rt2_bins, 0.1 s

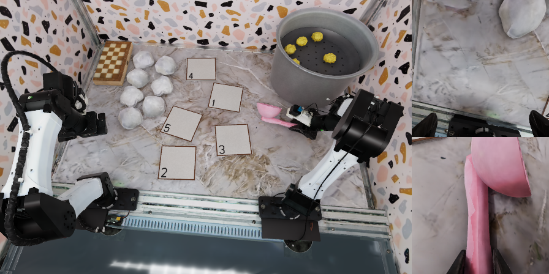R 319 -351 24, 32 58 -75, 93 -32 16, 28. L 173 347 170, 24 6 -97, 25 -97 0, 91. Camera -169 -36 844, 45 2 -89, 5 -100 0

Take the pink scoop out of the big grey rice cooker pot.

0 128 128 128 128 128 128 207 128 128 128 128 128 128 0
